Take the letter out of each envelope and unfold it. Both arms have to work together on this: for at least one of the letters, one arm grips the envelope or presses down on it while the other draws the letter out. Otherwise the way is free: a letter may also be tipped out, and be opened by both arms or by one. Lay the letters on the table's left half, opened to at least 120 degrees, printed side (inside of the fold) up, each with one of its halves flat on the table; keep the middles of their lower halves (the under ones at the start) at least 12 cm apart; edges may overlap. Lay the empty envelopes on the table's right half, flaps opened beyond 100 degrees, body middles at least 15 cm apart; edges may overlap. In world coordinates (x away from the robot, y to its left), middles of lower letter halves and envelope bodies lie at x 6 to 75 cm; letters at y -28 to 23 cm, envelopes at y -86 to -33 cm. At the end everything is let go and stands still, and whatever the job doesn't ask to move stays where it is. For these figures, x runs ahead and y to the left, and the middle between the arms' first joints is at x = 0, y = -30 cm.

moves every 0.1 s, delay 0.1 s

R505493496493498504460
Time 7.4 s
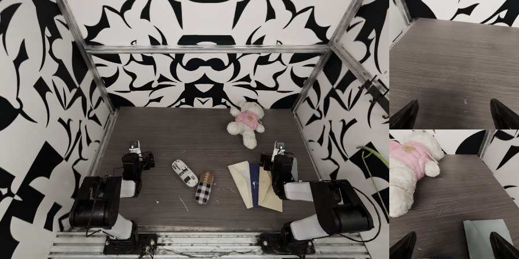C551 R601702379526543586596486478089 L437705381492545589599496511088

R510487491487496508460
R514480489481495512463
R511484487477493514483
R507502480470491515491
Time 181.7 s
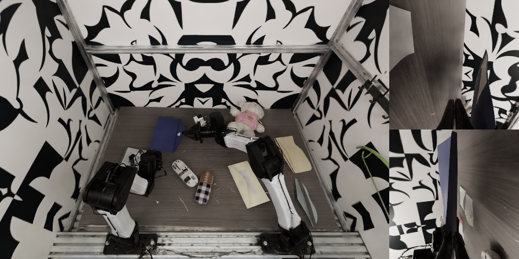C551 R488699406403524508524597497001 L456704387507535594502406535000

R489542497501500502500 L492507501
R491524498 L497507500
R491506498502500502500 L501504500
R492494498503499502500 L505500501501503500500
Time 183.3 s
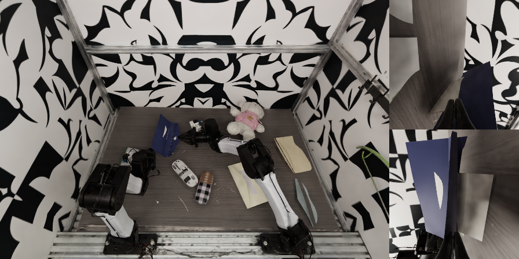C551 R481707408403522510522598499001 L448703387506536593503407535000

R480480498497499499500 L485475504
R487488498496499499500 L492483503499503499500
R494497497495499498500 L498491502498503499500
R500506496494499497500 L503498501497503499500
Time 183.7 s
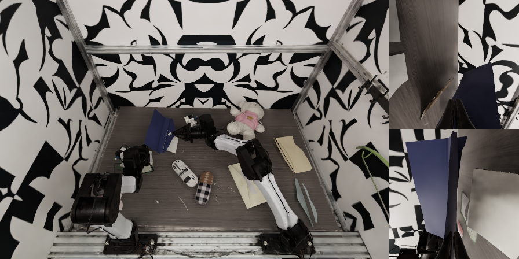C551 R475700408403520510521598502001 L442697388506534594503406534000

R502509497495500497500 L503498501
R501506498496500498500 L503495502
R501505498496500499500 L502493502
R501504498497500499500 L502493502
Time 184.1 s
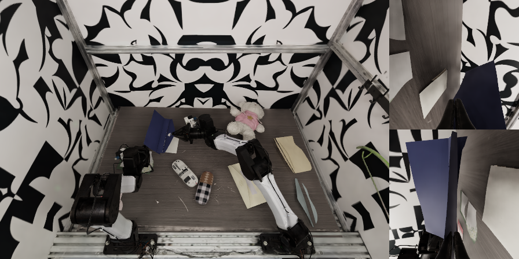C551 R475700408403522509522598499001 L443698388507537593503407537000

R501504499 L502493502
R501504499 L502493502
R501503499 L501493502
R501503499 L500493502
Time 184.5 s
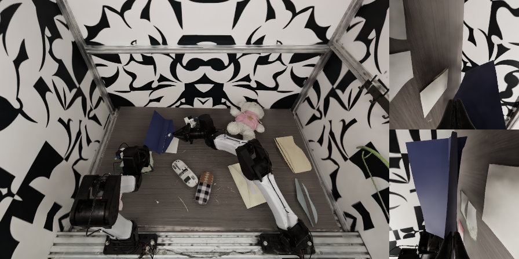C551 R475701407403522509522598498000 L443698388508538592503408538000

R501503499 L500493503503500500500
R501503499 L500494503503500500500
R501503499 L500494503503500500500
R501503499 L500494503
R501503499 L500494503
R501503499 L500494503
R501503499 L500494503
R501503499 L500495503
L500495502
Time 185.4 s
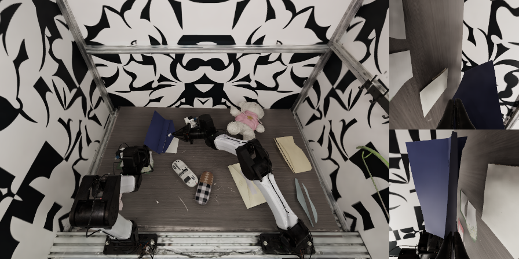C551 R475701408403522509522597497000 L443698388508538592503407538000

L500496502
R498500498 L500497502
R498500498 L500498501
R498500498
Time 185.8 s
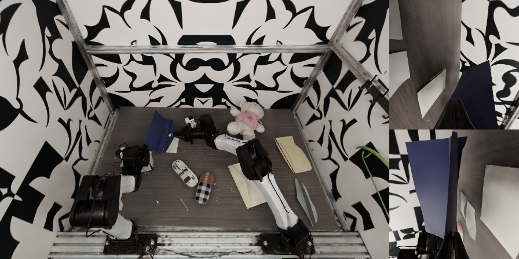C551 R476701408403523509522597497000 L443697388508537593503407537000

R498500498
R498500498
R502485498 L500495489
R506471497500499499500 L499491477
R509459497 L498488466
R516452498501499498500 L498495461
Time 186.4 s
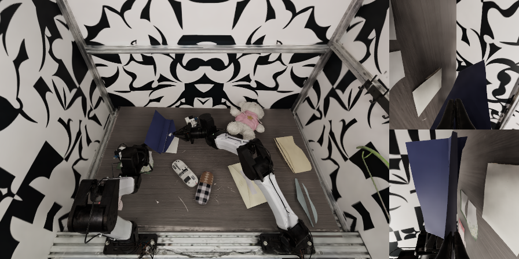C551 R476698407403524509523597496000 L443691386508531595503405531000

R523451500 L498512459491500500500
R526459503 L498529462485500500500
R534461505501501499500 L496543470482499500500
R542460509502502499500 L494553477479498501500
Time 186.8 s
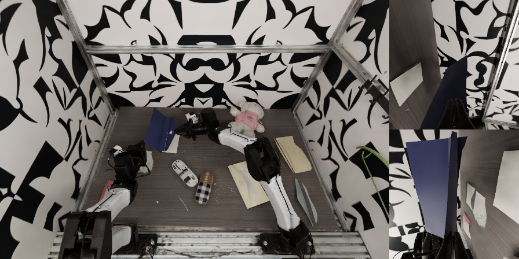C551 R479689403404527505527596495000 L444677379510517598503401517000

R547456510503502500500 L494559481477498501500
R550456505504503500500 L495560485476501504500
R550461498504504500500 L495559490475505507500
R547468494504504500500 L495557493474508509500
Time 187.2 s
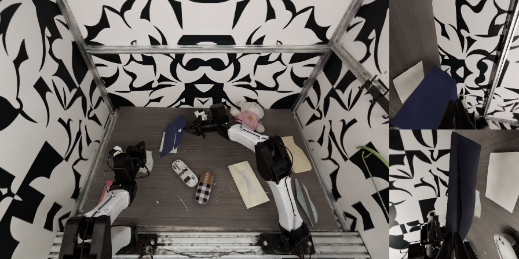C551 R492684402406532506532595493001 L444678379512520597505402520000

R546471493504504500500 L497552496474510510500
R546472494505505500500 L500549496475512510500
R545472494505505500500 L502551494475512510500
R545471494505505500500 L502555492473512510500
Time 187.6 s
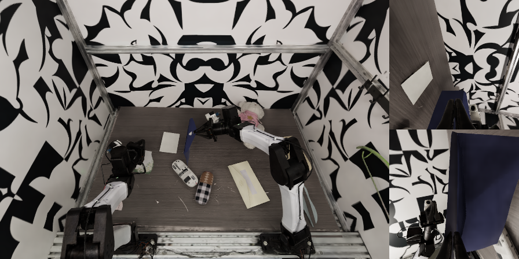C551 R505682396407537508536593491001 L443680383520528594518405525000

R546471493505505499500 L502555490473512510500
R544474492505505499500 L501553490474511510500
R543476489504504499500 L501552488474511510500
R542479486504503499500 L501553487473512510500
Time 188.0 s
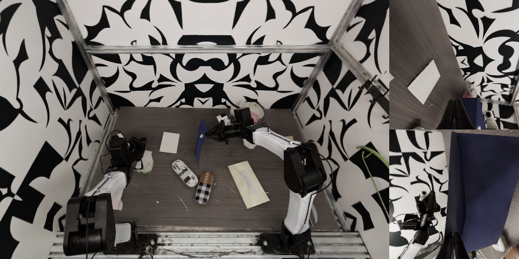C551 R517680390409541512540591490001 L445682388527537589532410528000

R542480484504502499500 L500552487473512510500
R542481481503501499500 L500552485473511509500
R541481479503501499500 L501553483473511509500
R540482476503501499500 L501553481473511508500
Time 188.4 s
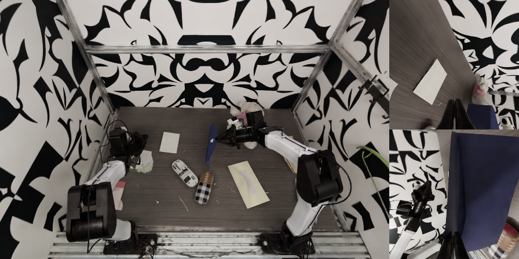C551 R528679384411544513543590489001 L445683392532545583544415529000

R532483482503501499500 L500551479474508507500
R531484481503501499500 L500549478475508507500
R533485480503500499500 L500548478474509507500
R538487475501501499500 L501548480474510508500
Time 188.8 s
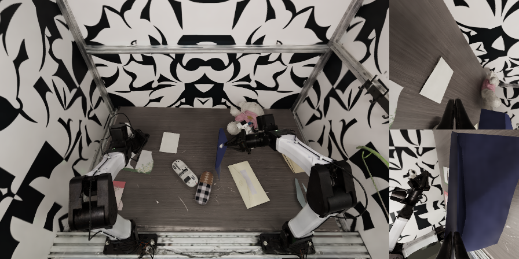C551 R538677374413548513547587490001 L446686395536554576556423529000

R530485483 L501546477475508506500
R530486483501501499500 L502547476474509507500
R533488481501500499500 L503548476472511509500
R533489483501501499500 L503547477473511508500
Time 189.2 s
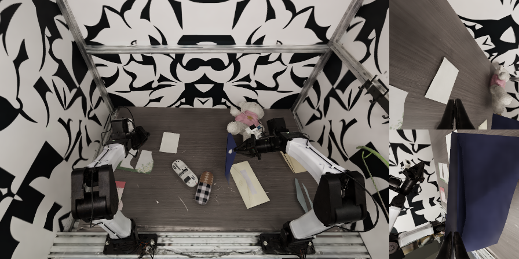C551 R548676367415552512551586490001 L446688399537561570565429527000

R534488487501501495500 L504548476471513510500
R534489491500501492500 L504550475470515512500
R536490498499501485500 L504550477468517515500
R537490505499502480500 L503551475468518516500
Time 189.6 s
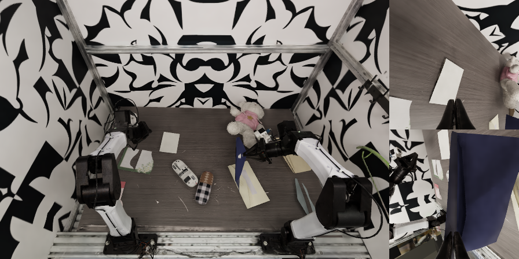C551 R557676362419557511556582490001 L448690405539570560576439521000

R535496507497502476500 L502551471466519517500
R536502507495503474500 L501552468466519517500
R538505506494503473500 L501551466465519518500
R539504506495503472500 L500550464465519518500
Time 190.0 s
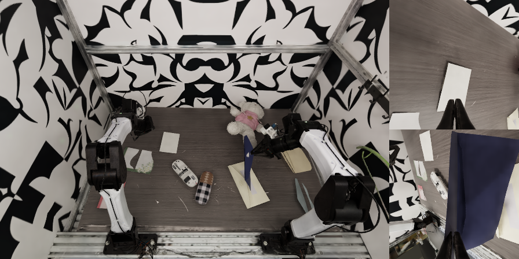C551 R565675363433574509573568490001 L450693413537580547588453511000

R541504505497499472500 L499548463464519519500
R544504504499496473500 L498546461464519519500
R545506504500493474500 L496545459464519520500
R547507503500492474500 L495544457463519520500
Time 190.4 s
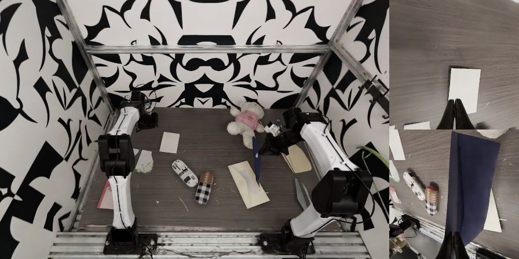C551 R574677364454589504588546493001 L453697420530589534595469497000

R546507504500491474500 L493541451465513516500
R547506505501491474500 L490537444467507512500
R544505505502492474500 L488532438469503508500
R541504505503492474500 L489527445473501506500
